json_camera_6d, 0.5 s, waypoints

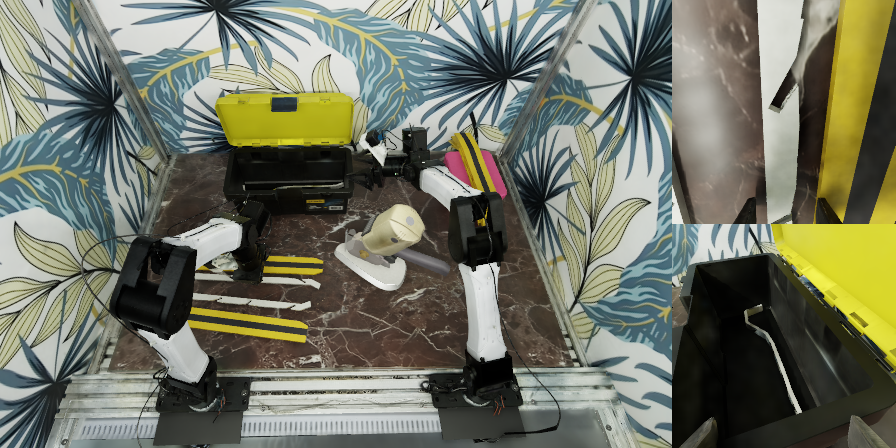R 51 -159 1013, -93 -5 37, 26 -77 57, 76. L -213 138 956, 0 53 85, 6 -84 53, 33. Camera 891, 1 -56 -83
{"right": {"position": [0.051, -0.159, 1.013], "rotation": [-0.258, -0.631, -0.732, 0.265, -0.775, 0.574], "gripper": 0.076}, "left": {"position": [-0.213, 0.138, 0.956], "rotation": [-0.998, -0.054, 0.029, 0.061, -0.844, 0.533], "gripper": 0.033}}

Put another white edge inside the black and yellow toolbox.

{"right": {"position": [0.053, -0.152, 1.023], "rotation": [-0.283, -0.648, -0.707, 0.282, -0.760, 0.585], "gripper": 0.076}, "left": {"position": [-0.212, 0.143, 0.958], "rotation": [-0.998, -0.054, 0.029, 0.061, -0.844, 0.533], "gripper": 0.027}}
